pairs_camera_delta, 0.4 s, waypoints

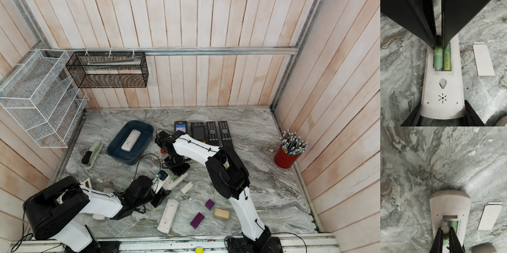R -58 212 934, -2 66 76, 69 56 -46, 9. L -112 276 915, 57 -2 82, 69 55 -47, 48. Camera 891, -1 -64 -77

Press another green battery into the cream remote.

R: position x=-1 y=+4 z=+0 rotation rx=-1.6 ry=-0.2 rz=-0.4 grip=-6 | L: rotation rx=+0.0 ry=+0.0 rz=+0.1 grip=-7
